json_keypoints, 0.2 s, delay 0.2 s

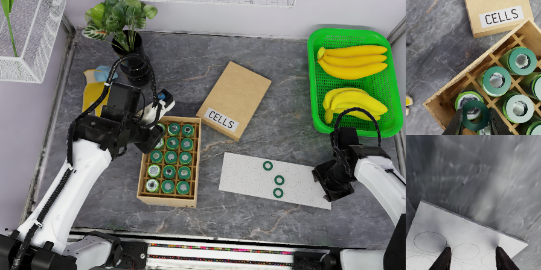R 216 -297 18, -10 1 -100, -91 -41 9, 49. L 314 189 166, 35 -31 -88, -65 -76 1, 30. Camera 43 53 901, 34 2 -94, 6 -100 0
{"right": {"points": [228.0, -297.6, 137.7, 248.0, -282.8, 15.3, 184.9, -311.0, 21.2]}, "left": {"points": [272.5, 226.6, 271.9, 298.3, 170.2, 166.3, 330.7, 207.7, 165.8]}}

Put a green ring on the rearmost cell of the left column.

{"right": {"points": [226.0, -297.2, 135.5, 244.5, -282.7, 12.8, 181.1, -310.8, 19.7]}, "left": {"points": [274.1, 227.8, 278.5, 306.8, 169.9, 176.0, 337.8, 203.6, 177.1]}}
